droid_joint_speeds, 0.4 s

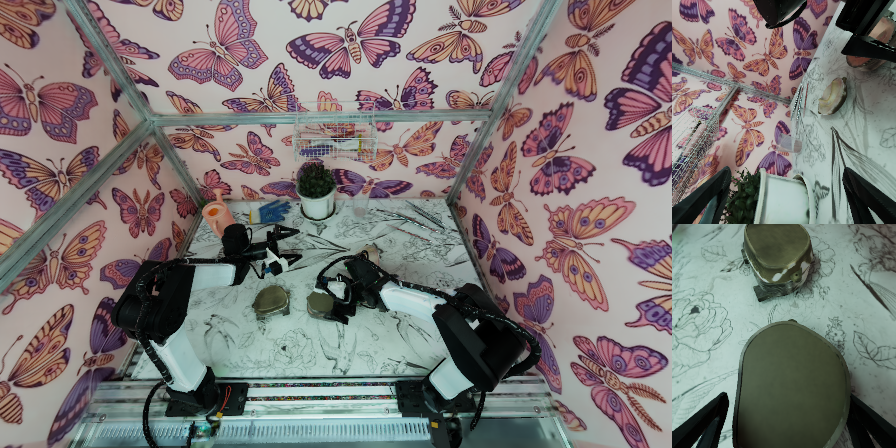R joints 36 94 45 -8 -30 -35, 244 -23 55, 8 69 -72, 99 -16 -4, 95. L joints -10 109 50 46 65 82, 392 79 161, 25 -97 -8, -35 -1 -94, 95. Camera -49 -48 798, 64 0 -77, -1 -100 -1

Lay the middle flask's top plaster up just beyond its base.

[0.00, -0.01, 0.00, 0.00, 0.02, 0.01, 0.00, 0.00, 0.00, 0.00, 0.00, 0.00, 0.00, 0.00]
